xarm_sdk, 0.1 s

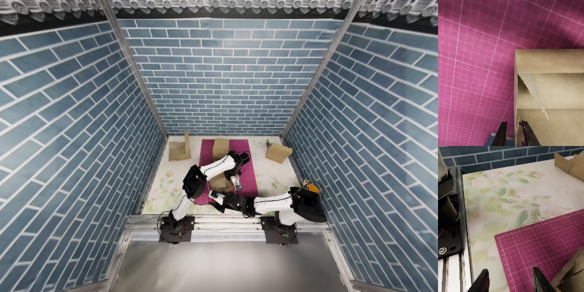R 104 100 117, 29 86 -43, 95 -32 1, 41. L 252 -29 98, 3 2 -100, -34 94 1, 16. Camera -123 62 884, 64 -1 -76, 0 -100 1
right.set_servo_cartesian([104.2, 100.5, 116.7, 179.0, -64.7, 72.3])
right.set_gripper_position(369)
left.set_servo_cartesian([251.7, -28.7, 97.6, 179.6, 1.7, -160.2])
left.set_gripper_position(143)

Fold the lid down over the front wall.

right.set_servo_cartesian([104.2, 100.5, 116.7, 178.7, -64.7, 72.6])
right.set_gripper_position(364)
left.set_servo_cartesian([251.5, -29.7, 111.2, 180.4, 1.3, -159.2])
left.set_gripper_position(140)
